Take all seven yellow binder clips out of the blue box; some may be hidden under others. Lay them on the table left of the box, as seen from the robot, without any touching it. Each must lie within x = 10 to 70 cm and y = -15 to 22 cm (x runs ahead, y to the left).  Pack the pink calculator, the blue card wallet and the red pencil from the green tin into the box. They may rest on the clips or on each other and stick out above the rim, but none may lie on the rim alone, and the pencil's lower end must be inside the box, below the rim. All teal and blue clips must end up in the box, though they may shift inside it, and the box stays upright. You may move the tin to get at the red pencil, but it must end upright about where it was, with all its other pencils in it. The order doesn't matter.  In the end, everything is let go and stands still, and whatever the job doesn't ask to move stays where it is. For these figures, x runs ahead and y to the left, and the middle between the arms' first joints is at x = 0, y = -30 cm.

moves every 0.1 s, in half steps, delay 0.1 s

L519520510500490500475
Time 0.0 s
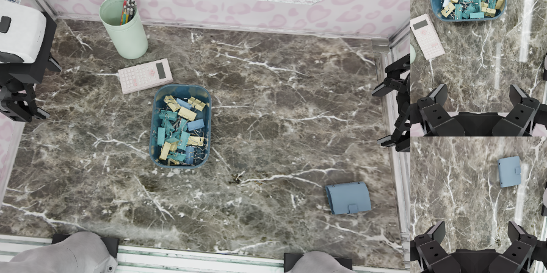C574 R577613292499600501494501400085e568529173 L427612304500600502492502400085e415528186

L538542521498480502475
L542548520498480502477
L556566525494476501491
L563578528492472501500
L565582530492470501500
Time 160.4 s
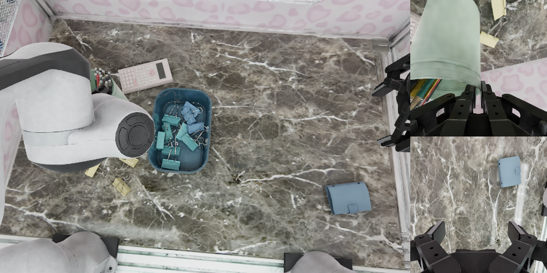C574 R577613292499600501494501400085e568529173 L421650316439567543443501418007e439523213

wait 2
L497502494
L497502494
L497502494
L497502494
L497502494
L497502494
L497502494
L497502494
L497502494500500500526
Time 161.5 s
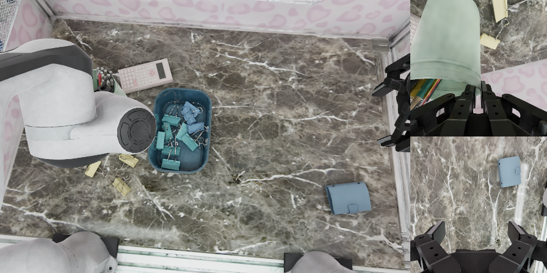C574 R577613292499600501494501400085e568529173 L422651316439567542443500418007e438523215

L497500494500500500526
L497500494500500500526
L500498498502500500514
L502494504
L505492506
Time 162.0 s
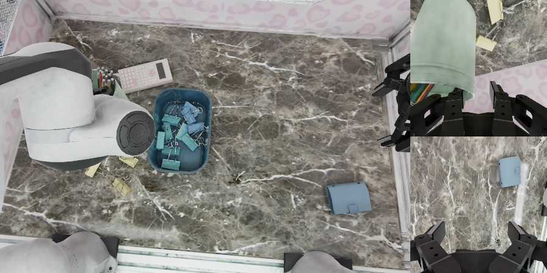C574 R577613292499600501494501400085e568529173 L421652315439568541443499418032e438523215

L503492508
L503490506
L501492506
L501492506
L500496504
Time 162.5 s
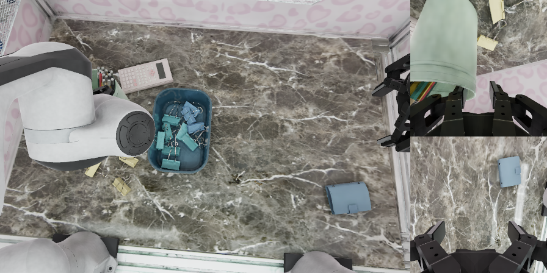C574 R577613292499600501494501400085e568529173 L421652315439567542443500418032e438523215

hold
L513474493
L527448484
L531432483497494494500
L525424488497492492500
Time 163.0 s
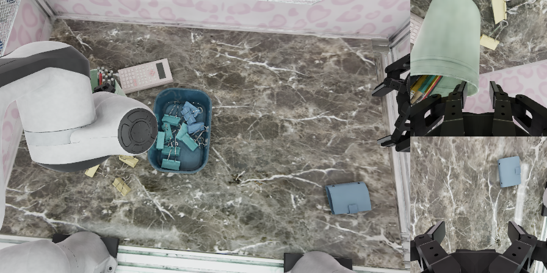C574 R577613292499600501494501400085e568529173 L424649315440568542444501417032e438524211

L510438495497482484500
L500460500494474474500
L497476506489468469500
L497486512485464465500
L499492516483464463500
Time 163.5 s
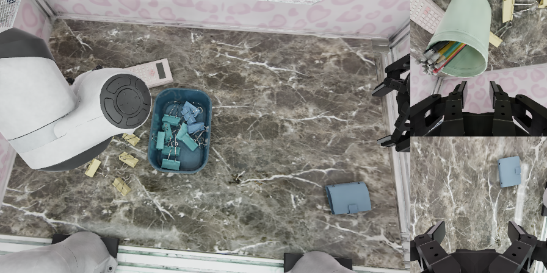C574 R577613292499600501494501400085e568529173 L426637317444575536456511411032e436525200

L506498518482464461500
L510510519480466460500
L514518519478466460500
L514524519478466458481
L516528519478466458481
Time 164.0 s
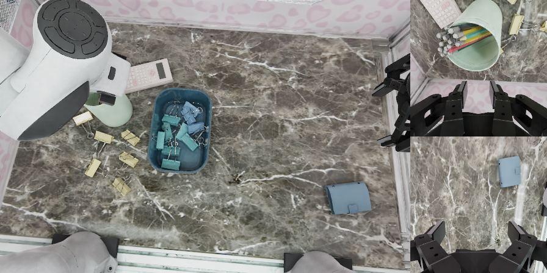C574 R577613292499600501494501400085e568529173 L425632321456586524481517403031e432524203

L516530521478466456483
L516530521478466456500
L516532523478468456500
L516532521478470458500
L517532514481478468500
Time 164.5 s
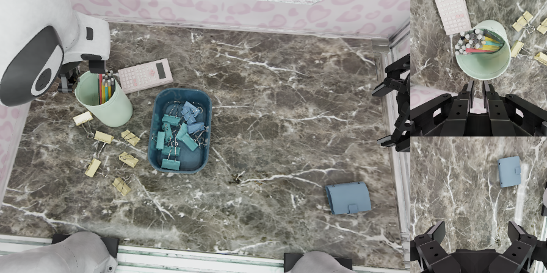C574 R577613292499600501494501400085e568529173 L425633325475596513508515401013e429522211

L517532512481482472500
L519532512483482471500
L519530512483482469500
L515528513483482469500
L513528513483482469500
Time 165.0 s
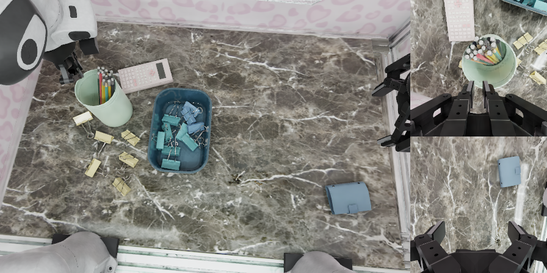C574 R577613292499600501494501400085e568529173 L426634329488599508524510404013e426521217

L515528509484490475500
L514526505486496483500
L516526501487500487500
L518524498487502489500
L516522497487502489500
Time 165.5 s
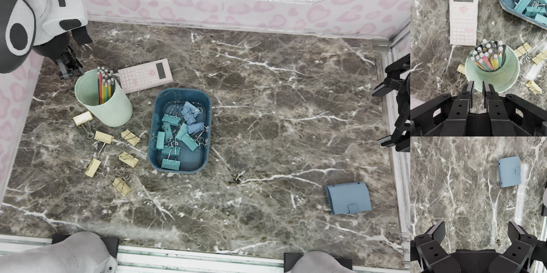C574 R577613292499600501494501400085e568529173 L425635330496600506532507405013e425521220

L516522497487504491500
L512520501489504493500
L508516503493502495500
L504510504
hold
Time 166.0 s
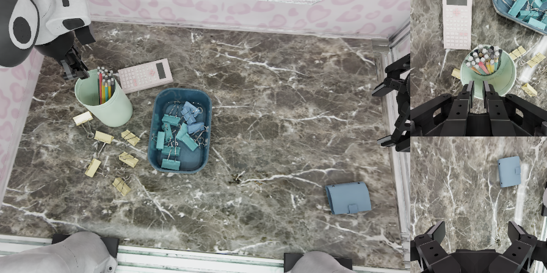C574 R577613292499600501494501400085e568529173 L427638330500600500531501405013e423521224

hold
L500494496
L500494496
L499494494
L497494494
L497494494
L497494494
L497494494
L497496494
L497498494
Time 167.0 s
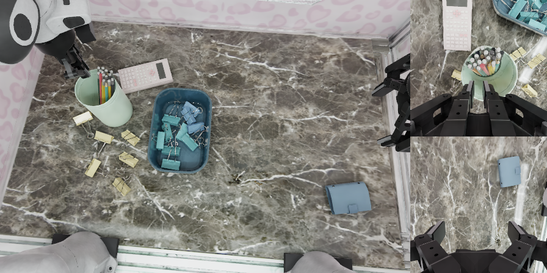C574 R577613292499600501494501400085e568529173 L428638331500600500531500405013e423521225

L497502494
L499504494
L499504494
L500504496
hold
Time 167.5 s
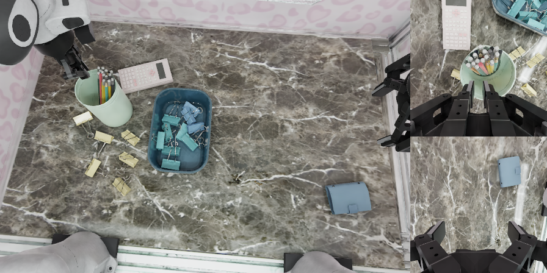C574 R577613292499600501494501400085e568529173 L427637330500600500531500405013e423521224

hold
hold
hold
L502506502500494500505
L504514502500486500505
L506520499500480500500
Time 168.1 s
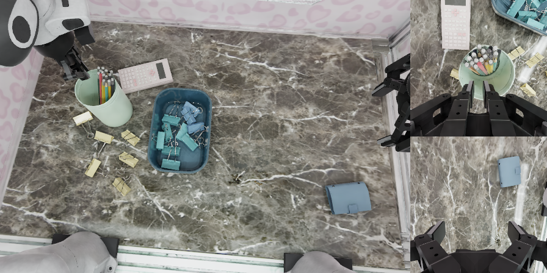C574 R577613292499600501494501400085e568529173 L428638329500600500532500405016e423521224

L508524499500476500500
L508522501500480502500
L508520503500482502500
L509520505500482502500
L511520509500486500500
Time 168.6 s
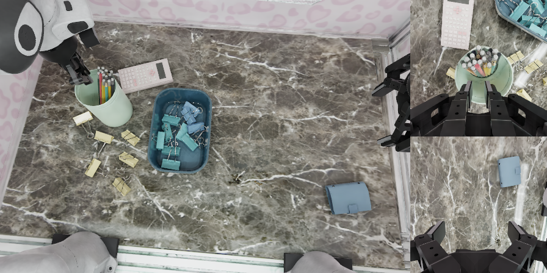C574 R577613292499600501494501400085e568529173 L428640328500600500541500409018e424521224

L511518511500488500500
L513518515500492500500
L516518517500494500500
L514518517
L509518515
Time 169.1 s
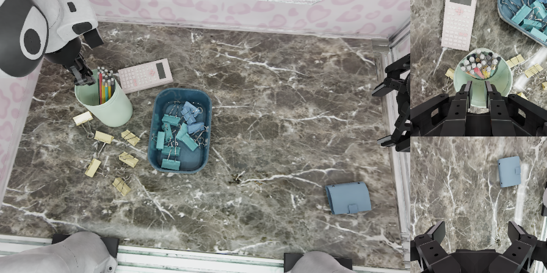C574 R577613292499600501494501400085e568529173 L430640328500600501543501410018e424521224

L507518513498494500500
L505518514498494500500
L505518514498494500500
L505518514
L505516514
L503510512
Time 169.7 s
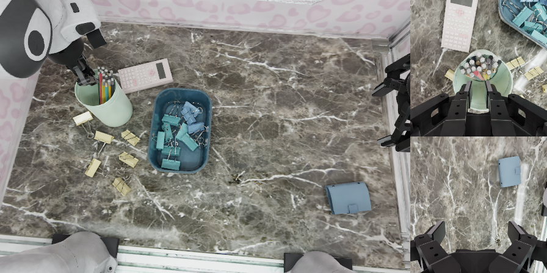C574 R577613292499600501494501400085e568529173 L431642329500600501545501411018e424521225

L499504512
L497496510
L497494506
L498494502
L498496498
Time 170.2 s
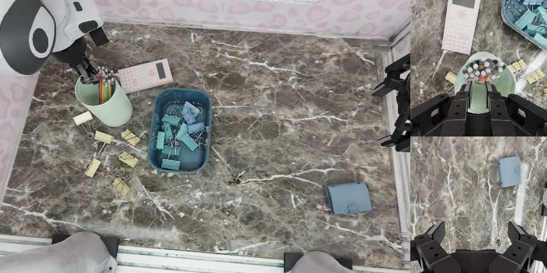C574 R577613292499600501494501400085e568529173 L431643330501600501546500411018e423521228

L498498496
L497498494
L497498494
L497498494
L498498496
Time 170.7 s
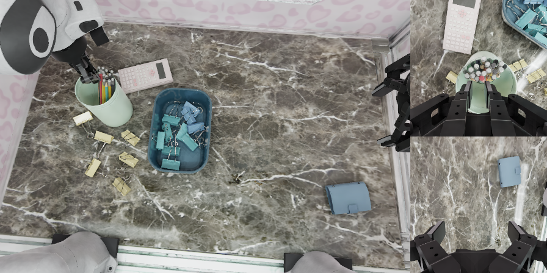C574 R577613292499600501494501400085e568529173 L431643330500600501546501411018e423521228

L500498496
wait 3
L502498500
L504498502
L506498501
L508498503
L506498503
L506498501
L504500502
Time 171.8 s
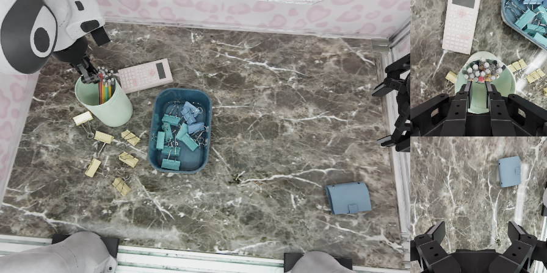C574 R577613292499600501494501400085e568529173 L432643330500600500546500411018e424521228

L504500502
L504500502500500500482
L504500502500500500482
L504500502500500500483
L502502500500500500489
L502502500500500500489
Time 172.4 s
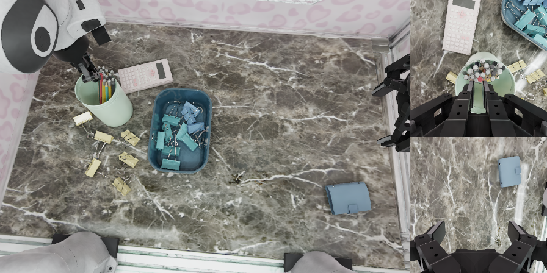C574 R577613292499600501494501400085e568529173 L432642331500600501546501411012e424521228

L502502500500500500488
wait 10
L493496495504502496490
L487490491507502491490
L485486485509504487490
L484482477513508485490
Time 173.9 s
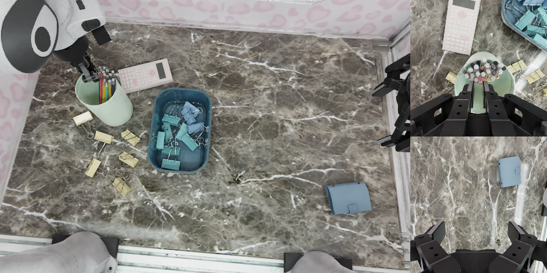C574 R577613292499600501494501400085e568529173 L432642331500600501546500411012e424521227

L487480469515524487490
L495478462517536490490
L500480456517548492490
L504480453517552492490
L508484457516548497490
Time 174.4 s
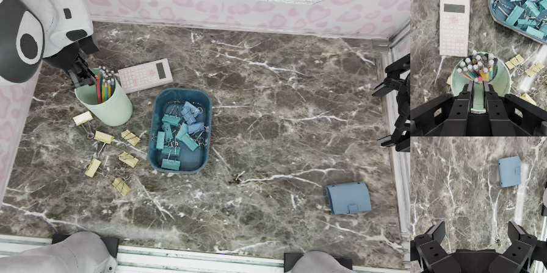C574 R577613292499600501494501400085e568529173 L430641327506600504530502405012e423521222

L510488461514540501490
L515494467512532503490
L516498472511524505490
L512502479511520507490
L507500483509514507490
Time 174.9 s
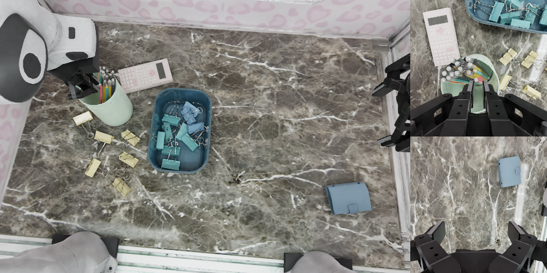C574 R577613292499600501494501400085e568529173 L433641323506600507510506401012e423521216

L505500486509514507490
L505500486509514509490
L505500484509516509490
L503500484507512509490
L499498486507508505490
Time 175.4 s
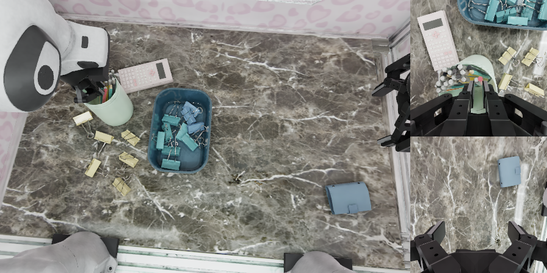C574 R577613292499600501494501400085e568529173 L436643322502600508502508400012e424521216

L495496486506504503490
L493496489506502501490
L493496489506502501490
L493496489506502501490
L493496489
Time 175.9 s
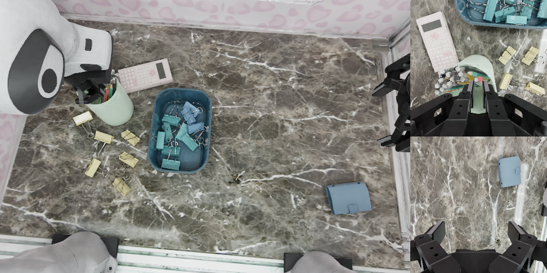C574 R577613292499600501494501400085e568529173 L436643321501600509500509400012e424521215

L493496491
L495496494
L498496498
hold
hold
